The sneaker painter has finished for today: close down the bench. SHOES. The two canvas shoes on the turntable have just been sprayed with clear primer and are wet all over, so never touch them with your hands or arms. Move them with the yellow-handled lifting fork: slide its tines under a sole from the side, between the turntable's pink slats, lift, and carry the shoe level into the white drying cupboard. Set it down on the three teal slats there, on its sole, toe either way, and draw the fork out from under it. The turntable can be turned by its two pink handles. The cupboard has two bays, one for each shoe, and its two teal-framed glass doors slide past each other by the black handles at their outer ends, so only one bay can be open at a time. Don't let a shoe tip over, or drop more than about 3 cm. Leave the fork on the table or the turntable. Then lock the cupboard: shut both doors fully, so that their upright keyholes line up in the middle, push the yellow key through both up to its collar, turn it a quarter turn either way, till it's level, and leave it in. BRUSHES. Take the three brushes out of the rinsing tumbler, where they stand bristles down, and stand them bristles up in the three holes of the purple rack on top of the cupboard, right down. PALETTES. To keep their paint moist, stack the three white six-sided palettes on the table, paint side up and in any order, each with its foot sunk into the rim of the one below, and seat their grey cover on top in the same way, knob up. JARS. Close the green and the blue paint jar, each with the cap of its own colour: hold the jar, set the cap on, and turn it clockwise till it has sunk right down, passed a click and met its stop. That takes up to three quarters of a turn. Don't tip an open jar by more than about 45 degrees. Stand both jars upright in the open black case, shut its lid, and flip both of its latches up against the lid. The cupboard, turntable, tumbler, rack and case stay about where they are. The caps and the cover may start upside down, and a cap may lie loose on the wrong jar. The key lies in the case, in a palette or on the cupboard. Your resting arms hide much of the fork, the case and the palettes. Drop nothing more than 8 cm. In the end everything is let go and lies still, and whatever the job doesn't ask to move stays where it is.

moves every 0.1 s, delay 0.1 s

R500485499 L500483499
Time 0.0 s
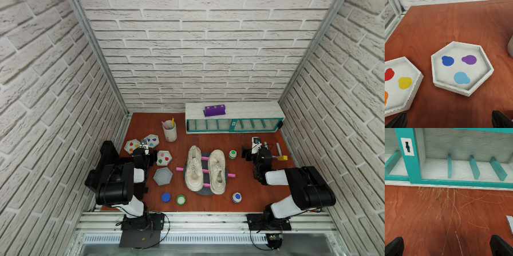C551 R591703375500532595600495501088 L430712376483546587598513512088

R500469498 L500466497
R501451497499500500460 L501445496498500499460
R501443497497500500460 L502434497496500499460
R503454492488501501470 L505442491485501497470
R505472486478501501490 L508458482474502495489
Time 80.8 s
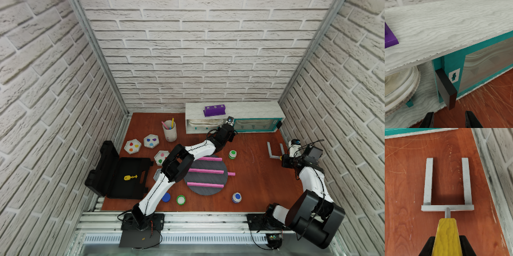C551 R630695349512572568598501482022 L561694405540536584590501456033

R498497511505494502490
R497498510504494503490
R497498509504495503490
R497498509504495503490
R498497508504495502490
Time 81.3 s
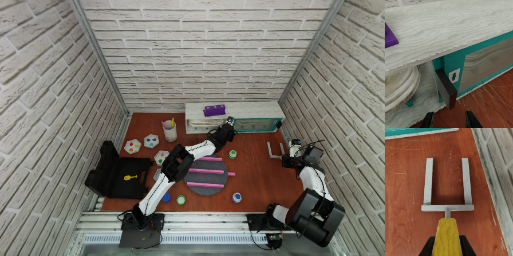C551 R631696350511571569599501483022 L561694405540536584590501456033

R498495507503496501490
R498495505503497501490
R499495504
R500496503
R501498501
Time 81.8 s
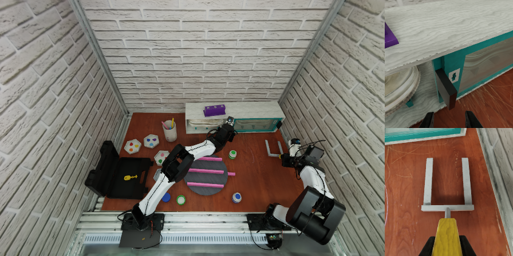C551 R630695352506569572599504488022 L561694405540536584590501456033

hold
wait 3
R501505499
R501510499
R500514499
R499517498
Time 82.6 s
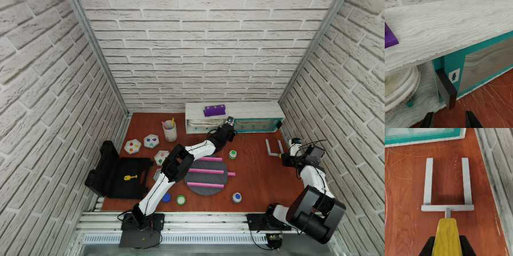C551 R631695353507568573599503488022 L561694405540536584590501456033

R498521496 L505505509
R497522496 L510509518
R497517496 L514512524
R498511497 L513513523
R498507497 L505509516
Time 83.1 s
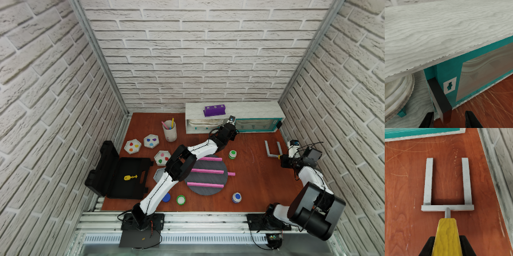C551 R631699353507568573599503488022 L565696409541535584590500456033

R497508497 L500503510
R497508496 L487499505498498502490
R497509495 L477497503497496502490
R497508496498501501534 L463497502496493502495
R497506497498501501534 L453487503496490500500
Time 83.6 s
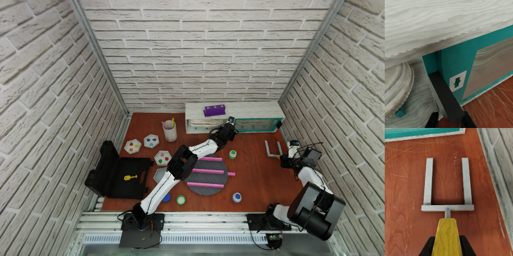C551 R631700352507568573599503488025 L563704410538541583590502457024

R499503498499501500528 L455472507499489497500
R499504497 L453464510501487496500
R499504496 L454465508501487496500
R499503497 L459470504500489496500
R499493491 L458473504500488496500
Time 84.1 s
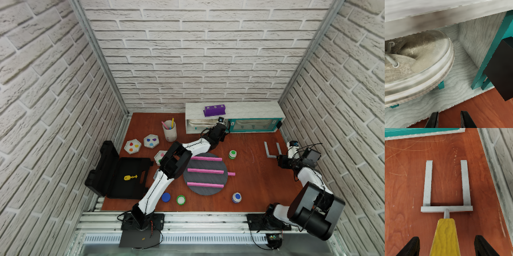C551 R631701352507568573599503487055 L545706411527548584595503468024

R497483485 L455475504499488497500
R497478482 L457476504499488498500
R497475483499499500483 L455476504499488498500
R497474486499498501483 L453477502499487498500
R495477489499497501491 L455480500499488499500
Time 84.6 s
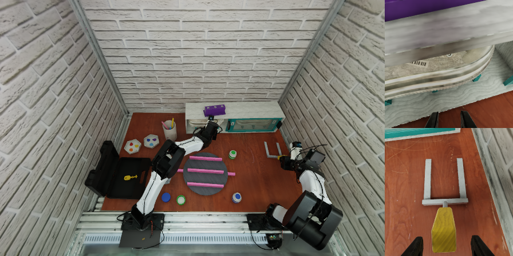C551 R631695347510568572599502485044 L530704411517551584598502480024

R495478498500497501500 L453480501498488499500
R495481507500496502500 L452481501498488499500
R497483512501496502500 L455481501498489499500
R499483524502495501500 L454482500498488500500
R500485534503495502500 L453483499498488500500
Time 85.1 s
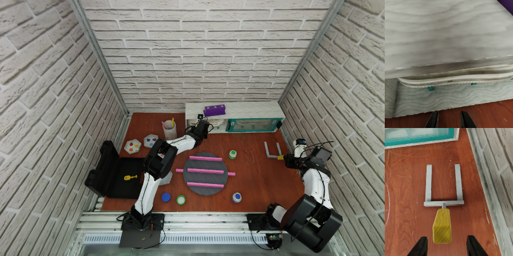C551 R631689348509568572599502485039 L513704412506556583600502492024

R501485535504495501500 L459484498498489500500
R506486539505497500500 L466484498499492500500
R510487543507497499500 L472484499500494500500
R512489549507497499500 L476485498500496500500
R511489538507497499500 L481484499501497499500
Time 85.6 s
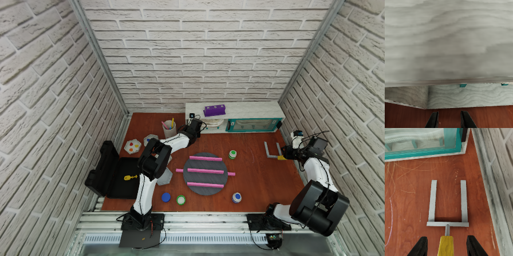C551 R633688361504568573599504491039 L500704412497559581600502501024

R511489538507497498500 L483483499
R512490542508497498500 L484483499
R513492550508496498500 L485482499
R509493540507496499500 L489481501503500498500
R509493539507496499500 L490479502504500498500
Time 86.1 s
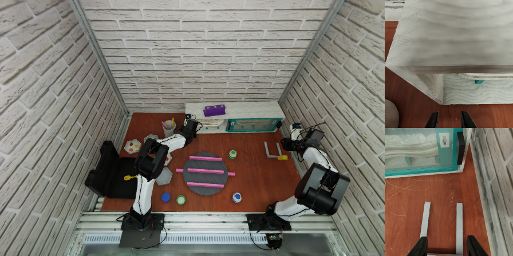C551 R637690375503565576600504493039 L494705411495561579600503504024

R510492542508496499500 L490479503504500498500
R512494550508495499500 L487479502504500498500
R508496538507496499500 L489479503504500498500
R508496538507496499500 L493479503504501498500
R508496540507496500500 L498479503504501498500
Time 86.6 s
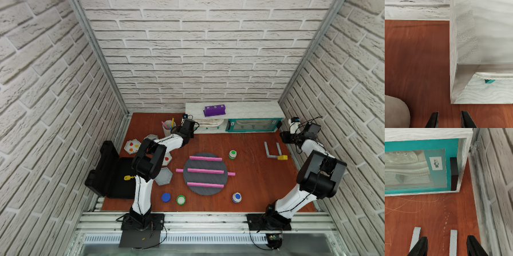C551 R642692388501562579600503496039 L490705410494561579600504505024

R508494539507496499500 L500480502504501498500
R506497534506496500500 L499480502504501498500
R504497529505496500500 L499480502504501498500
R503494524505497500500 L507481502504500498510
R500494517504497500500 L515486501503500499510
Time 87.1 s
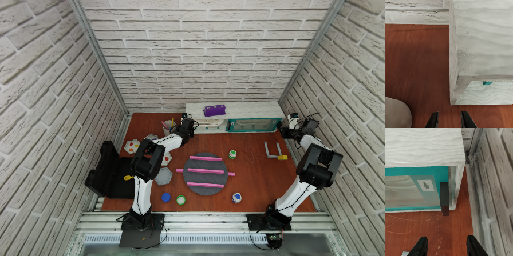C551 R646693399500558581600503498039 L490702411496559580600502504026

R497499516503497500500 L515489493501500500505
R497502521503497500500 L511488489
R497505523503498500500 L507487485
R497505521502498500500 L502487485
R499503518 L498492485499497501500
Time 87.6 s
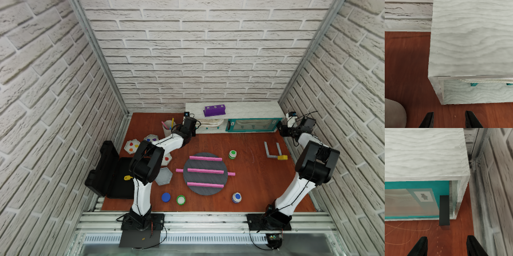C551 R646696404498558582600503500039 L494696409498557582600501502033

R501499517503499499500 L498499486497497502500
R502499516503500499500 L498503486497497502500
R501500515 L498504487497497502500
R501501516 L498502487497498502500
R501501515 L498500488498498502500
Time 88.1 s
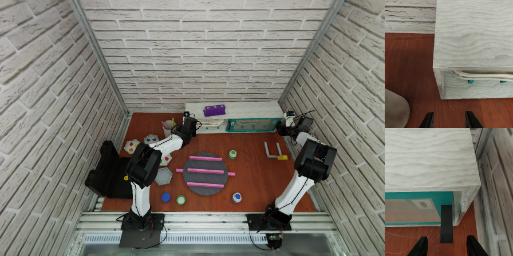C551 R645698407497557582600504501039 L494693405498556583600500503033

R502499513 L498501490498498502500
R502498510 L499504492498498502500
R502497509 L499506494497498502500
R502497508 L498507495497498502500
R501497508 L498507495497498502500
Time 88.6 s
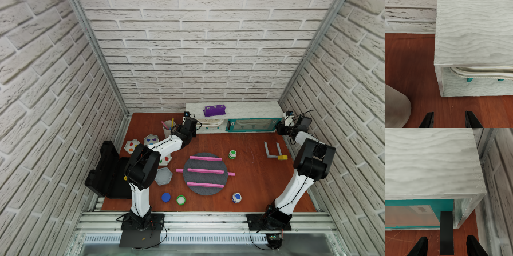C551 R645699409497557582600504501039 L494691404498556583600500502033

R501497508 L499506495498498502500
R501498507 L499505496498498501500
R500499504 L499504497
L499503499
L499502500
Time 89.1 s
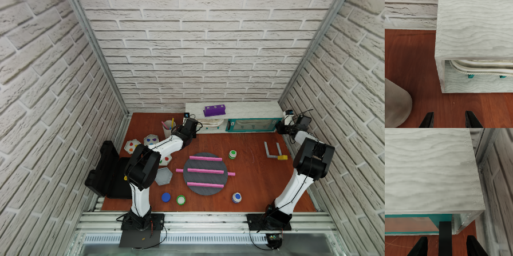C551 R645698411498556583600503501039 L494692403496558582600501504033

hold
hold
hold
R506500500500500500482
R512500500500500500482
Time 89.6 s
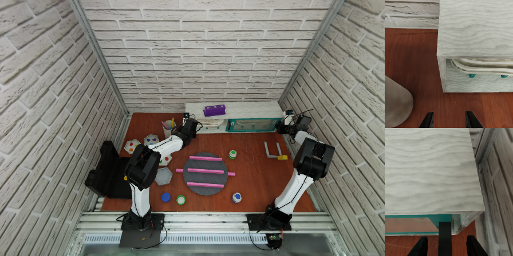C551 R646698411498556583600503501035 L494693402495558581600501505033

R517500500500500500490
R518501498
R514502495
R511502494
R507502494
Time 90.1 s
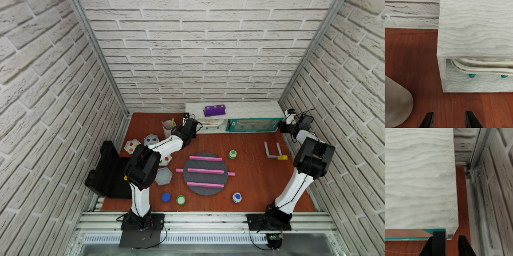C551 R649698413497555584600503501022 L494693402495558581600501505033

R507502494
R501501493498500500513
R495501492498500500513
R494496486498500500507
R493492481
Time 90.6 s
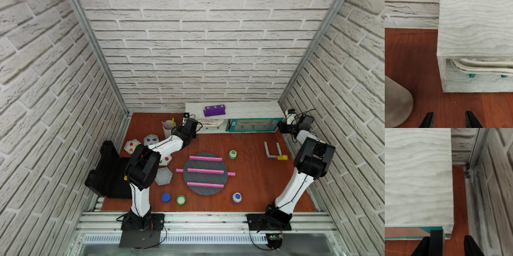C551 R649698412497555584600503501034 L494693402495558581600501505033

R495487479
R496478481
R498477482
R497482482
R496487483
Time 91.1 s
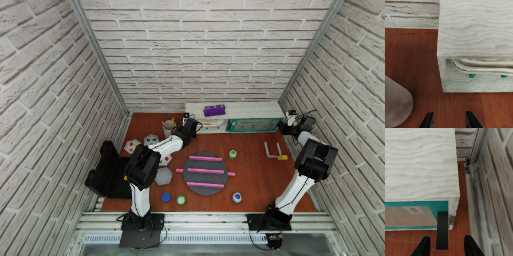C551 R648696408498556583600503500034 L494693402495558581600501505033

R495489483
R494488484
R494487483
R494487486
R494489489
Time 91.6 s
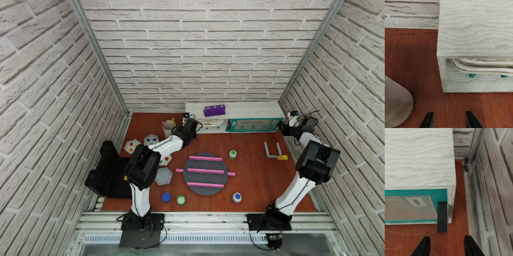C551 R648694405499556583600503500034 L494693402495558581600501505033

R495491491
R494493491
R494492491
R494492491
R496492493
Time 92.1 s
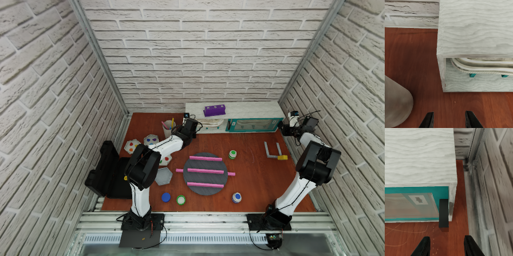C551 R648693404498556583600503500034 L494693402495558581600501505033

R497494496
R498499498
R499503499
R499504499
hold
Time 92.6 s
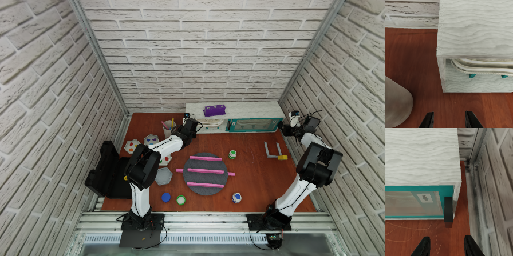C551 R647691402497556583600503501034 L494693403495558581600501505033

hold
hold
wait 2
R486500499500500500505 L494501494498503502508
R471500496500500500505 L487503489496506504508
R473499496 L487504487495506505505
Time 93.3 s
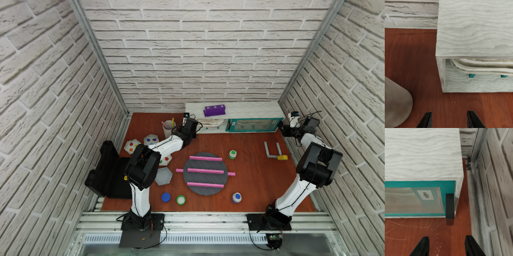C551 R645693401497557582600504501037 L494693402496558581600502503039

R467491501503501499500 L483502484495507505500
R468488503504502498500 L482498483495507505500
R464491501503503498500 L481498480494508505500
R460492502503503498500 L480499479494509506500
R461492503503504498500 L480502478493509506500
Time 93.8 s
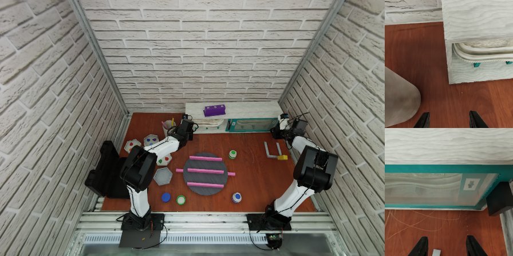C551 R629694398494559581600505505038 L490694399500562578600506496041

R463492502503505499500 L480505477492509507500
R464492502503505499500 L481505477492509507500
R463492502503505499500 L480505477492509507500
R463492503504505499500 L480505476492510507500
R463493503504505499500 L480505476492510506500
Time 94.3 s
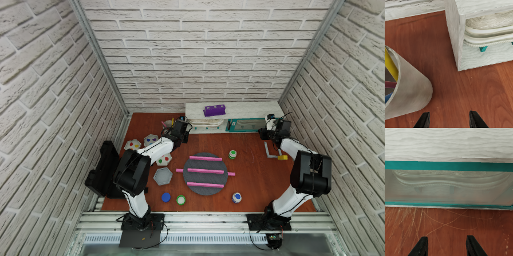C551 R610694397493559580600504506038 L484695394502567574598512486041

R463493504504506499500 L480505476492510506500
R464493504504506500500 L481505475492509506500
R464492504504506500500 L482506475492509506500
R464492504504506500500 L482506475491509507500
R464491505504506500500 L481507475491510507500
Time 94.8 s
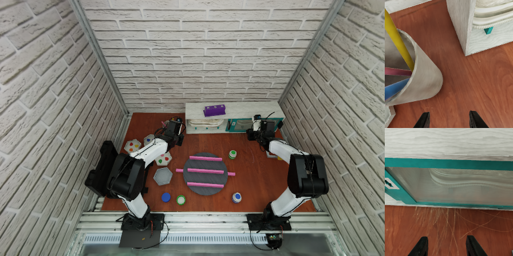C551 R591694396492559580600504507038 L477696389505572570596517476041

R463492506504507500500 L480507474491510506500
R464492508504507500500 L480507473491510506500
R465492510504507500500 L481506473491510506500
R465492516504507500500 L480507471490511507500
R464495519503507500500 L476509467489513508500
